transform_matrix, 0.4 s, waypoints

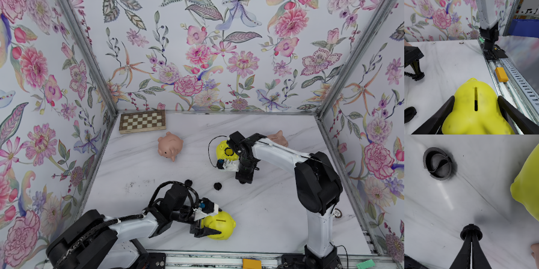R 313 -94 43, -1 -1 -100, 96 -27 -1, 1. L 121 22 96, -7 -93 -35, -100 7 1, 73. Camera -136 62 884, 64 2 -77, 1 -100 -1
right matrix: 0.267 0.964 -0.011 0.313 0.964 -0.267 -0.008 -0.094 -0.011 -0.009 -1.000 0.043; gripper: 0.001
left matrix: -0.020 -0.997 -0.072 0.121 -0.347 0.074 -0.935 0.022 0.938 0.006 -0.347 0.096; gripper: 0.073

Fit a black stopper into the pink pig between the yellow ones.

right matrix: 0.268 0.963 -0.004 0.313 0.963 -0.268 0.003 -0.093 0.002 -0.004 -1.000 0.062; gripper: 0.000
left matrix: -0.019 -0.997 -0.073 0.121 -0.347 0.075 -0.935 0.022 0.938 0.007 -0.347 0.096; gripper: 0.032
